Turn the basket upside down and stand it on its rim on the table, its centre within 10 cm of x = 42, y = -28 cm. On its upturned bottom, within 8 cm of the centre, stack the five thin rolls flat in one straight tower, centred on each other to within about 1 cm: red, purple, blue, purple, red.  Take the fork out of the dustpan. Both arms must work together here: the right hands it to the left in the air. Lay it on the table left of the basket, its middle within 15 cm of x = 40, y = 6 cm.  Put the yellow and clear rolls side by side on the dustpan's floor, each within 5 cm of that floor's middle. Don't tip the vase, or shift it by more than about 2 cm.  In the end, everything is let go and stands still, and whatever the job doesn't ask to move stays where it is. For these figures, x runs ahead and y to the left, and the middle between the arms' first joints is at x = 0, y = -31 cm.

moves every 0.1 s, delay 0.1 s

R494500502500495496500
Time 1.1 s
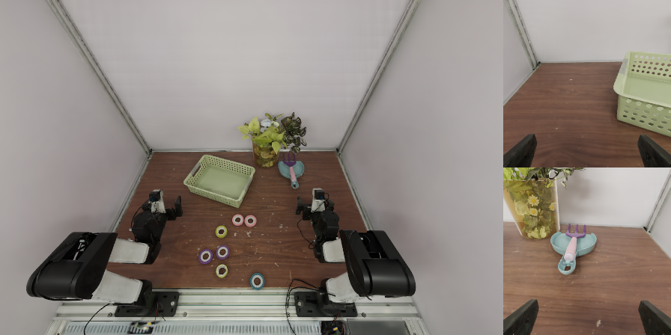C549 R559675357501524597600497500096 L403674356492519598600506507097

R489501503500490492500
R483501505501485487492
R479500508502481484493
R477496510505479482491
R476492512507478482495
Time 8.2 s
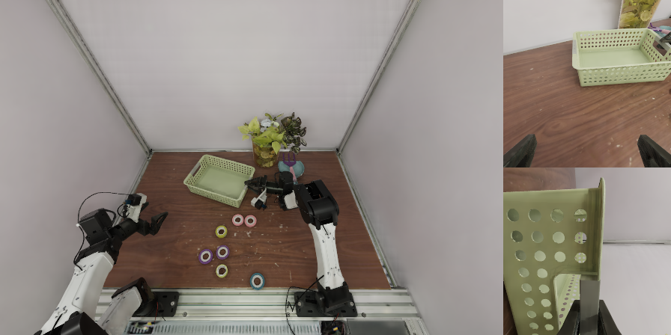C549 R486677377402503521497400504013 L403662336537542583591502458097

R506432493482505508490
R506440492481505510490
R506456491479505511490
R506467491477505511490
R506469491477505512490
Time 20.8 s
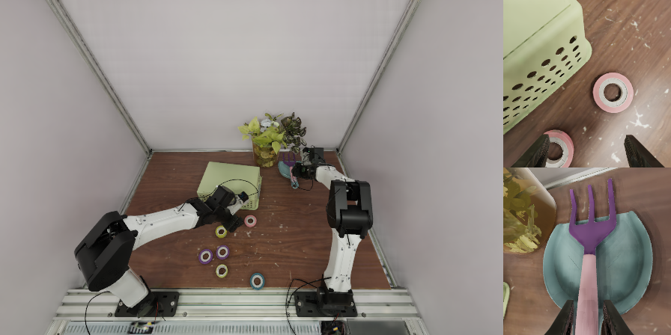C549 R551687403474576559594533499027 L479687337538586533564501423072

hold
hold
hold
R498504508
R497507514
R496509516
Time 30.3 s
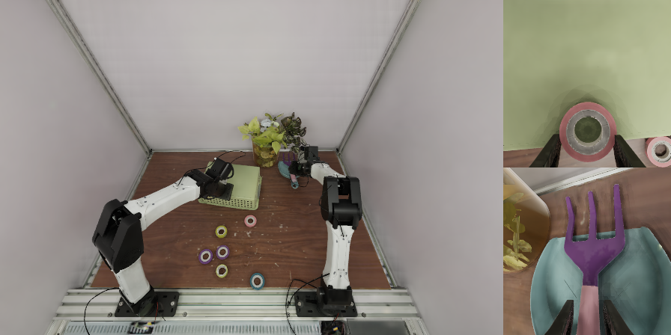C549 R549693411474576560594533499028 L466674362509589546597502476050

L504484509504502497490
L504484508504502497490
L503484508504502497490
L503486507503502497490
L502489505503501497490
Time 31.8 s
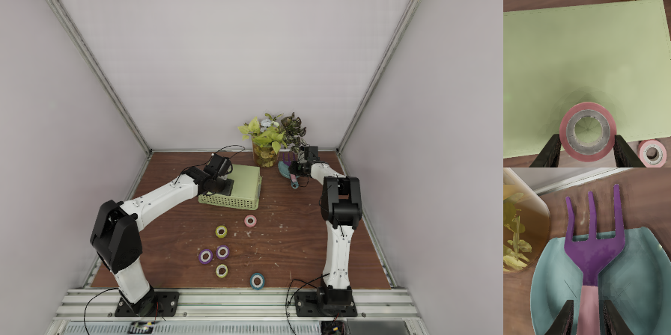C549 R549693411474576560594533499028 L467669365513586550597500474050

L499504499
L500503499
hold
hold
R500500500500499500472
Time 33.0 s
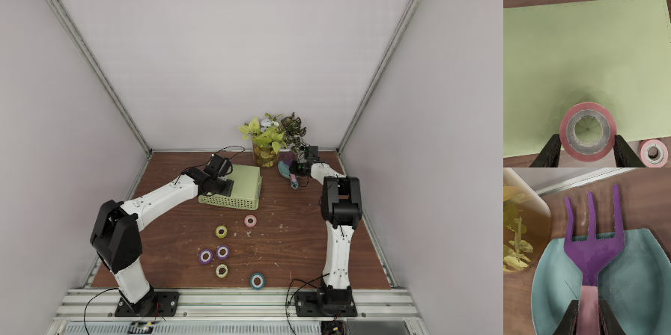C549 R548692412473576560594534500019 L467669364513586549597500474050

R500485499 L497506522
R500479498 L497509530
R500475497 L497512535
R500475494500500503490 L499515524
R501474493500500505490 L502516515
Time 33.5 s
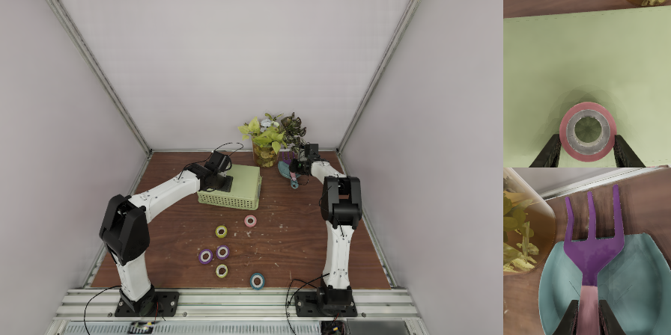C549 R548690412472576559594534500019 L465672372512586549597501476050

R501471485501500505490 L504511508
R504467478502501505490 L503508506
R505466467503501503490 L502508504
R505469459503501502490 L501510502
R505474457503501500490 L500510501
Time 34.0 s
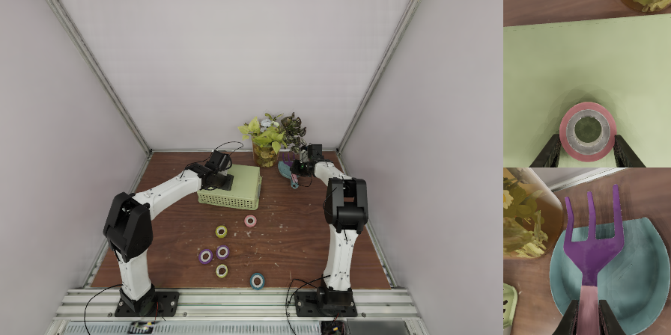C549 R548686405469576557593538500019 L466673374513585550597500475050

R505476458503501500490 L500510501
R502475460503499498490 L500509501498501501524
R499473461503497497490 L499506501498501501524
R491467464502492496490 L499502501499500501521
R483465465500488495490
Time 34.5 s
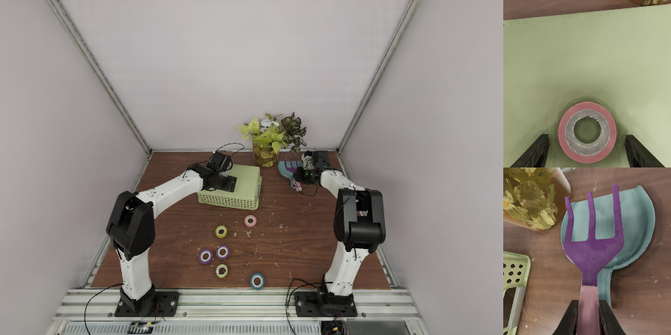C549 R549680389469577556593537501019 L466676374513586549597500474073

R486474472499490496490
R476472468497485495490 L497486492
R469464465496481494490 L494473484
R465458463496478494490 L492467473
R465454462497478495490 L490461463
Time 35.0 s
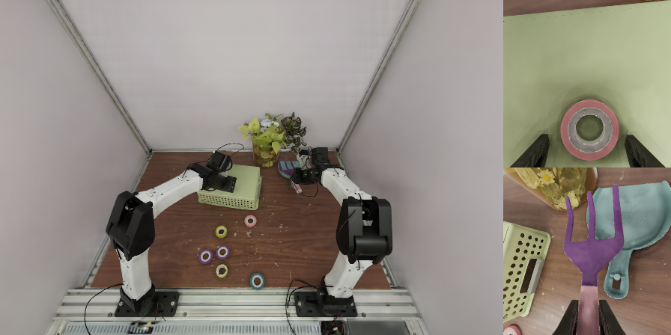C549 R542671381465580549594531516019 L465675373512587547597501474073

R478468468497484497490 L492465470503500498500
R480478465495485497490 L490473468502505497500
R478483463494483496490 L488481467501509496500
R470482459495479496490 L486488463501516495500
R465480458497477497490 L486484466503521492500
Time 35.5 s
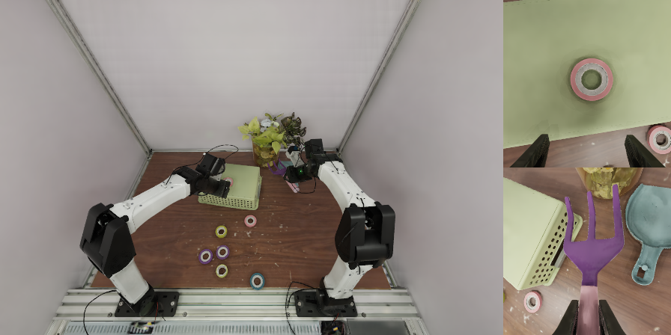C549 R532661372460583538589527535019 L460668361515588545595499469073

R466485456497476498490 L487482471506525489507
R468488456497476498490 L490482473508528488507
R468491457497475499490 L493484472509530487506
R468494458498475500490 L494484470509531487500
R468497458498475501490 L495484469510531487500
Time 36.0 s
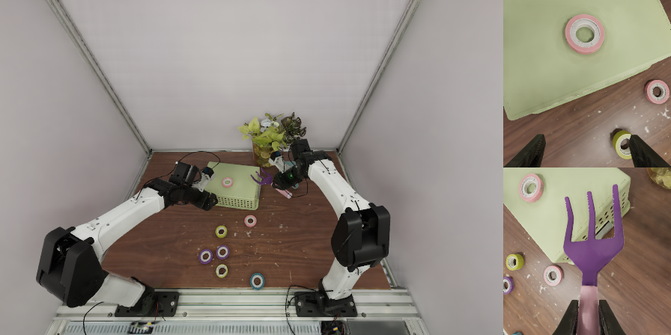C549 R518660361454586521576526560019 L450667349534585540584491446081

R468500458498475502490 L495484468511531486500
R468502457497476502490 L495485467512531486506
R469505457496476502490 L495486466513531485506
R469508455495476503490 L495486464513531485506
R470511455495476503490 L495487461513531484500
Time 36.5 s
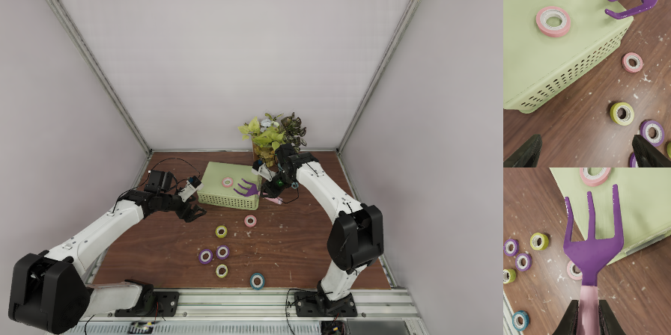C549 R504659350448585508554526580019 L442666339556576533562487423087

R471514455494476504490 L495487458513530484500
R471516455493476504490 L495488456513530483500
R471517456493476504490 L495488454514529483505
R472516456493476505490 L495488453514529482505
R482512464493483503490 L501490462510522485500
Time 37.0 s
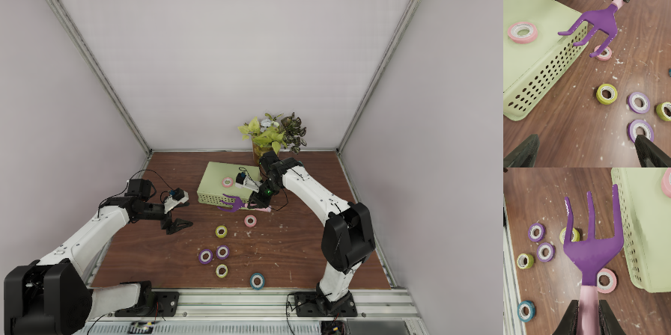C549 R491663338444583491526528593019 L434664329574562524536493407093

R485510466494485504490 L506492465508520485500
R487510468494486504490 L509491468508517485500
R485510467494485504490 L507492470506515485500
R489509473494489503490 L507492475504510488500
R492508477494491502490 L513493481502507490500
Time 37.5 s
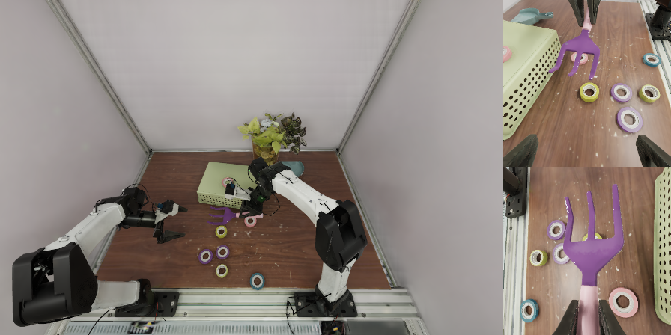C549 R483665330443580480506529596019 L432665321585552514515502401094

R495506479494493502490 L518493485500504492500
R495506479494493502490 L519494488499502493500
R495505479494493502490 L518494491499501494500
R496505480494494502490 L516493494499500494500
R496504481494495501490 L516493495499499494500
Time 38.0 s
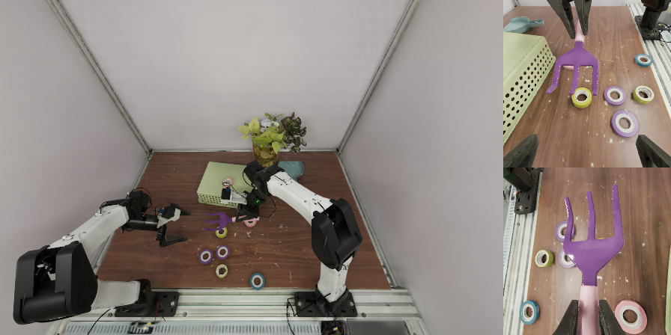C549 R479667327443578475498529596019 L435667318587549510509504401094

R496504481494495501490 L516494494498499494500
R497504481494495501490 L515494494498499494500
R499503483494496501490 L511492495498499494500
R501502486495497501490 L508492495498500494500
R502502487495498500490 L507491493498500494500
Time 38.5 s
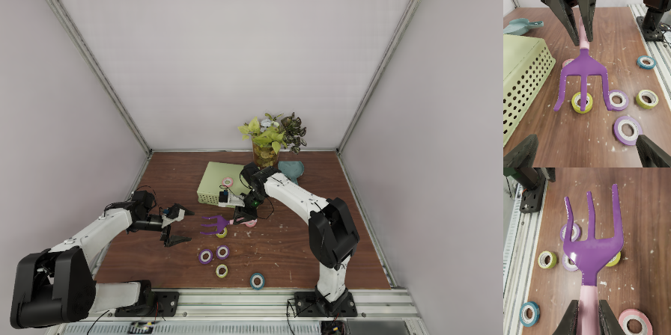C549 R477667325443577472493530595019 L438668319587548511510505401094

R502502487495499500490 L507491492498500495500
R502502486494499499490 L507491492498500495500
R503503487494499499490 L507491492498500495500
R503501490496500499490 L506492493498500495500
R503501494 L504495495498500497500
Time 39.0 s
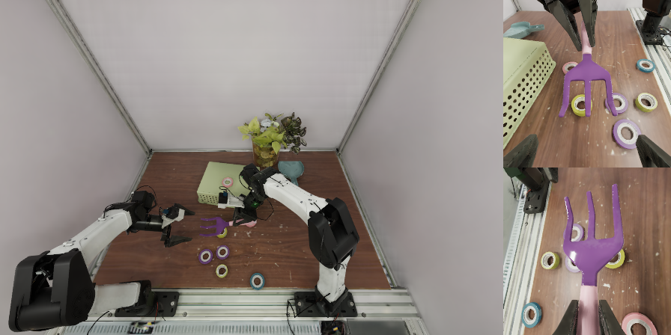C549 R477668323442576469491531594019 L439666318588546511510504401094

R502500496 L502498496
R501497498 L501499497
R500497499 L500500498
R500497500
R500497500
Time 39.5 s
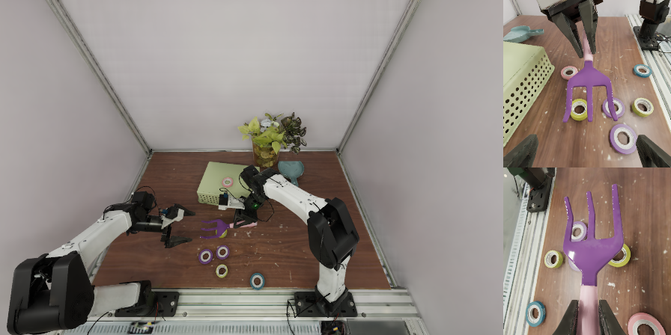C549 R477669322443576467491534594019 L440665317589544511510503401094

R500497500
R500497500
R500497501
R500497501
R500498501
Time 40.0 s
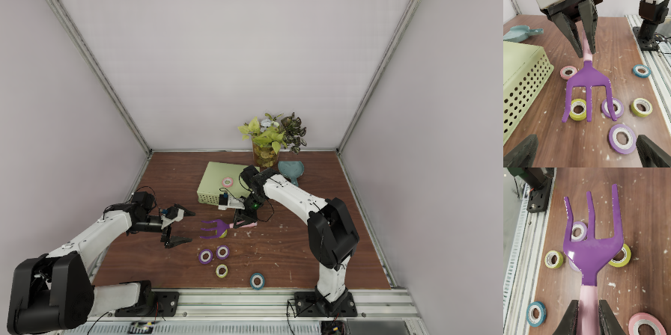C549 R477668322443576467492534594019 L440665317589544510510502401094

hold
hold
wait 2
L511505501
L522509502499500500500
L531513504
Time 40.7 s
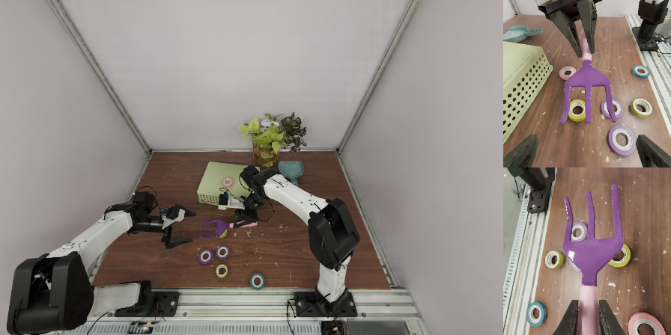C549 R477668322443576468491534594019 L442666316589544509509501400094

L532513510499497500500
L530511516500494500500
R499499502 L528509519501493501500
R499499502 L521505519502493501500
R498499503 L518502518503494500500
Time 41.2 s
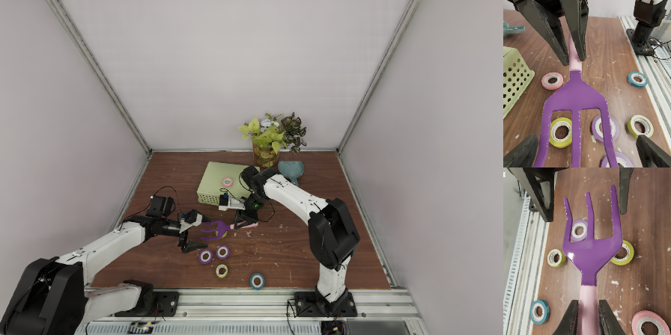C549 R478668321444576467492535593019 L455671314590544504506496400094

R499499503 L515501517503494500500
L514502515503495501500
L511502514503496501500
L509503513503496501500
L508503513503496501500
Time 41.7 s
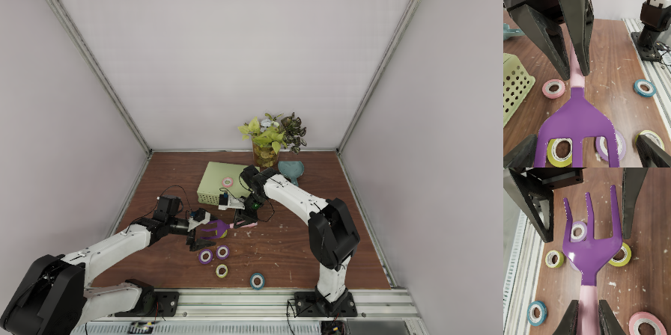C549 R478668322443576468492534594019 L461671316590543505508496400094

L508503512503496501500
L509503512503496501500
L508503512503496501500
L506502511504496501500
L503502511504496501500
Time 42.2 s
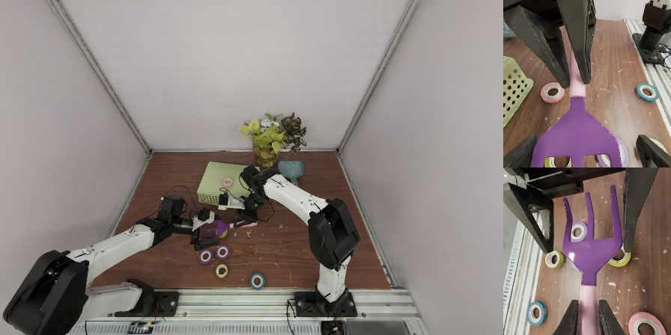C549 R478668322443576468492534594018 L464672316590544505508495400094

L501502511504497500460
L500501511504497500460
R499500502 L500501508503498500460
R498500502 L501500507503499500460
R498500502 L501500507503499500460
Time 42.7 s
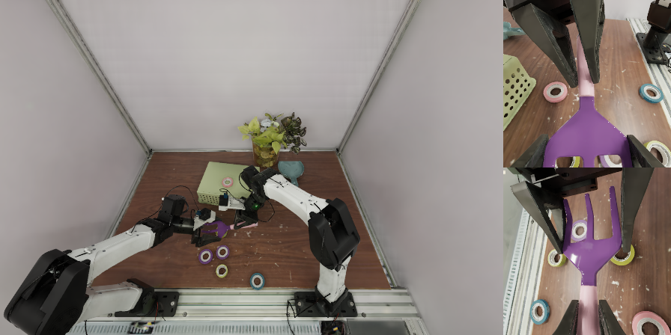C549 R478668321444576466491535593018 L465672317589544507510495401073

R498500502 L500500506503499500460
R498499502 L500499505
R498499501 L500499504
R498499501 L500499503
R498499501 L500499503
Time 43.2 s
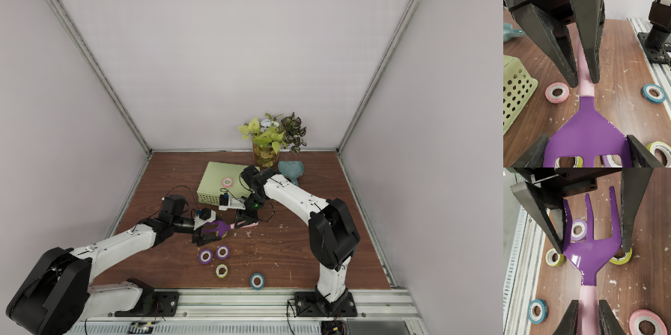C549 R478668322444576468492534594018 L465673318589544508510497401073

R498499500 L500499503
R498499500 L500499502
R498499499 L500499502
R498499499
R498499499
R498499499
R498499499
R498499499
R498499499
R498499499499500501528
R498499499499500501528
R499500499499499500523
R506504497500498497500 L501499498
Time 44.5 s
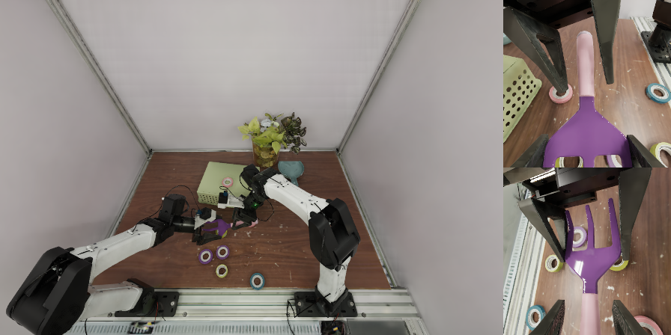C549 R476667323440574468491534594045 L465673319589544510511499401073

R508505498500498496500 L501499497
R508506498500499495500 L500499497
R507505499501499496500 L500499498
R506505500501499496500 L500499497
R510491505502499498500 L500500497
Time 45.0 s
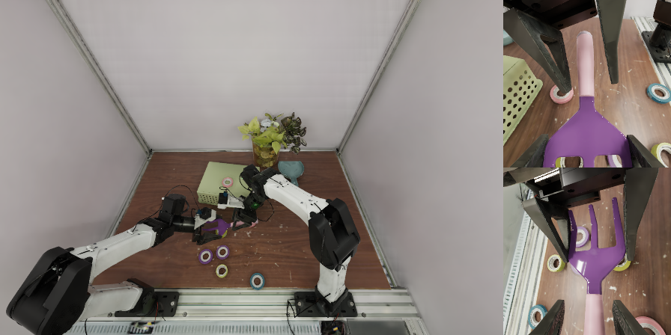C549 R477667322441574467491534593045 L465673320589544510512500401073

R514476509 L500500497
R512474509502499500500 L500500497
R511484505 L487500496
R508498498 L473499496
R506504496498500498500 L462499496500499500490
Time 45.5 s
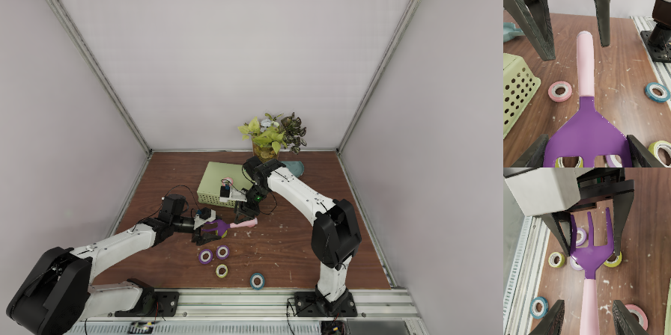C549 R479659325441575469489531595045 L463673319589545510512497401073

R504503498 L459497493500499500490
R503503500 L460497492500498501490
R503503500 L460498492499497502490
R502503499 L461499494498494503490
R502503499 L462499496497491503490
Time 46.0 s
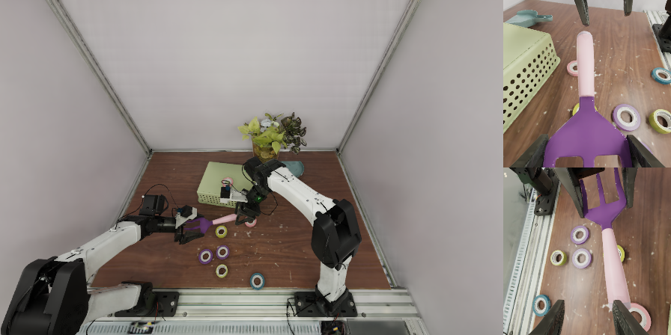C549 R480659324442575468489531594045 L446673322586548518522497403073

R502502499 L463499498497489503490
L462499500497487504490
L461500503497486505490
L460501504497485506490
L460503505497484506490
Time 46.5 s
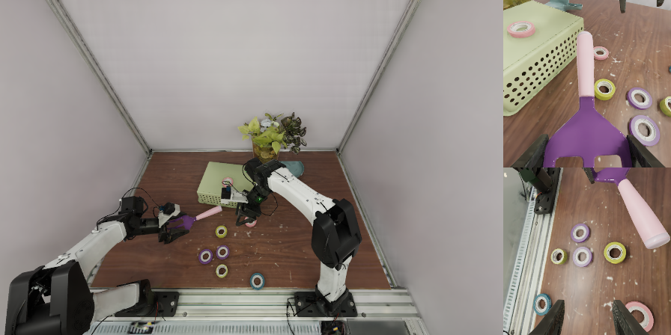C549 R480660324443575468490532594045 L429672325579551533541496409073

L459503505497484506490
L459503505497484505490
L459503506497483505490
L459504506497483505490
L459504507496483504490
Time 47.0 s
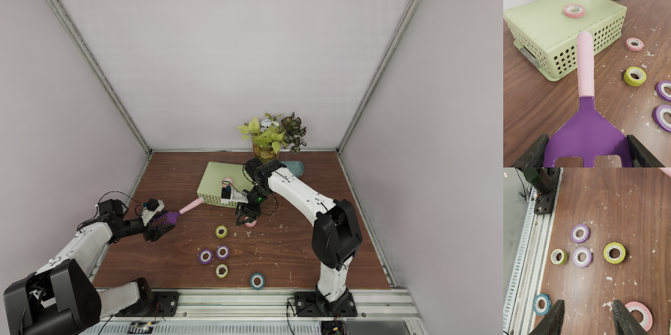C549 R480660324442575468490532594045 L413672329566556550561498421073

L458504509497481504490
L457505511497480503490
L459509513498478502490
L461510515499475502490
R488507502504499504507 L470515516500474501490
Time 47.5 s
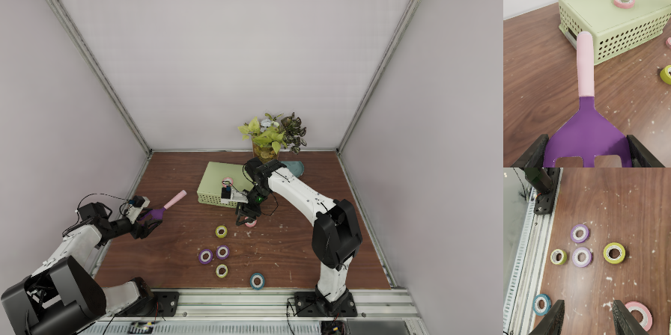C549 R480660324442575468490532594045 L397672333550558564579500438073

R477513503509497508507 L477520515500472501490
R467518504513496510509 L489522517502471501490
R458518505516495513506 L498521521504470502490
R454516508518496514508 L506521524507469502490
R455515512520497515506 L506519526509467502490
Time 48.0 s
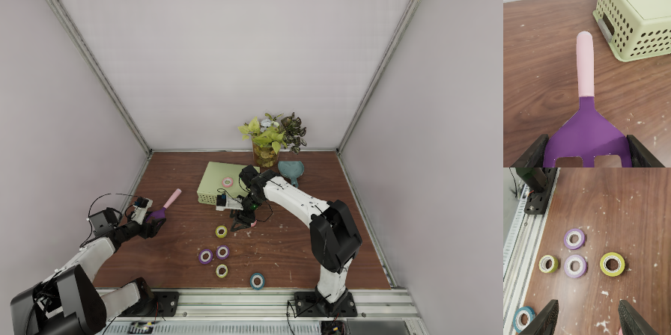C549 R473668322439574472484523596058 L397682337532560573592498462073

R466506513516498512500 L495507523510472502490
R471508514514499510500 L486504521510475502490
R476510513512499509500 L481504519510478502490
R479517509510499507500 L489511513508483502490
R483515506507499505500 L492508508507488502490
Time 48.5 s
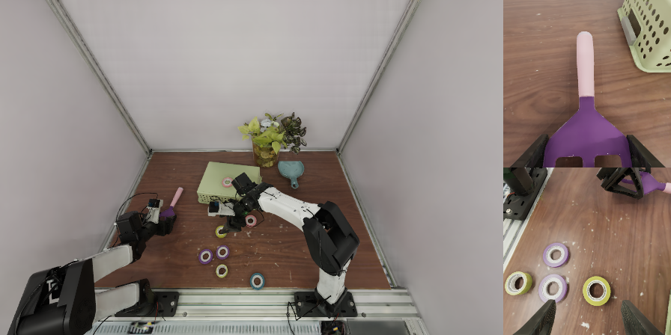C549 R464673324431570482480506598062 L402691342514558580599499483073

R486515506505499503500 L490502507508490502490
R489517506503500502500 L489497508509492502490
R492521504 L491500505507494502490
R494523502 L493502503505496502490
R494522501 L493502502505496502490
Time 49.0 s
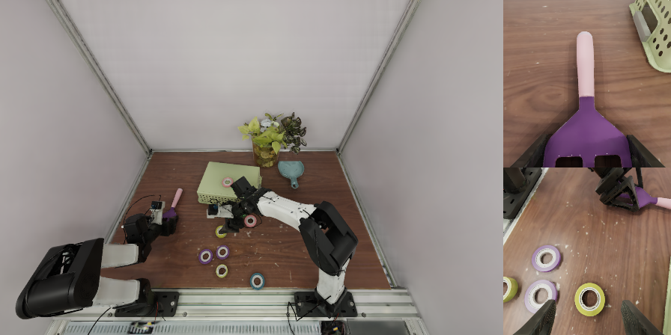C549 R461676325428568485480500598062 L401696344509556582599499489073

R494520502 L494502501504496502490
R494520501 L495503500504496502490
R494520501 L494502500504496502490
R494517500 L494501499503496502490
R494514500 L495500498502497502490
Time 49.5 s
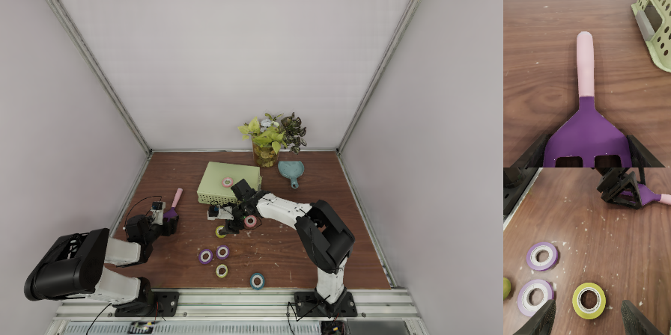C549 R461680326428568486480500598062 L401697345509555583599500489073

R495512500 L495500496502497502490
R495512500 L495501496502497502490
R495512500 L495501496501497502490
R496512500 L496500498501497501490
R496510500 L497500499
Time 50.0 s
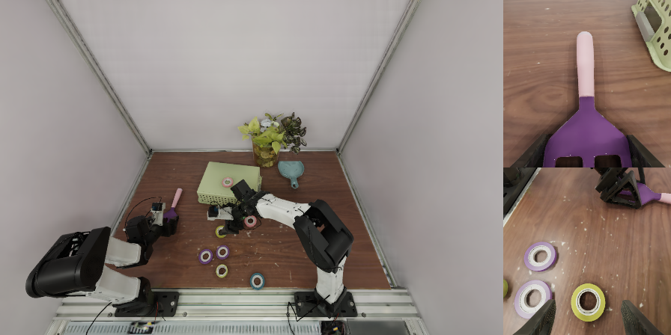C549 R460681326428568485480500598062 L401697344508553584599501490073

R497505500 L498500499
R498501501
hold
hold
hold
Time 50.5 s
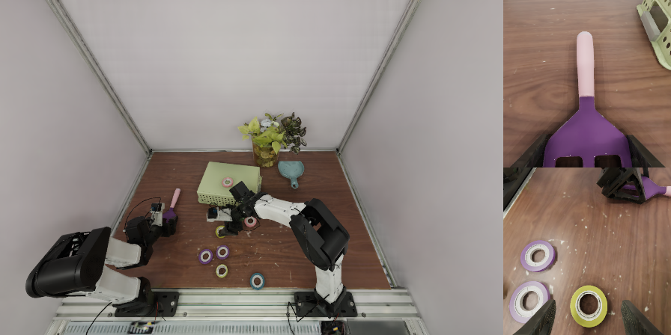C549 R460683326429569485480500598062 L400697344505553584600502492073

hold
R500510501
R500520501
R501527501
R502530500
R501522501
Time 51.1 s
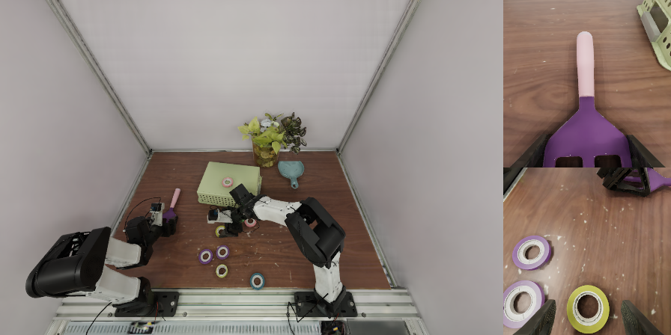C549 R460689326429569484480501598062 L400697344505553584600502493073

R500514502
R500508502
R500506501
R501505501
R502505500
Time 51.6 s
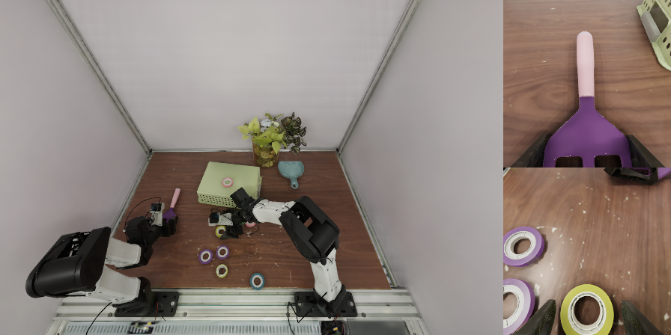C549 R459694326429568485480500598062 L400697344505553584600502493073

R502504499500500500460
R503503499500500500460
R503503498499500499460
R503503498499500499460
R503503498499500499460
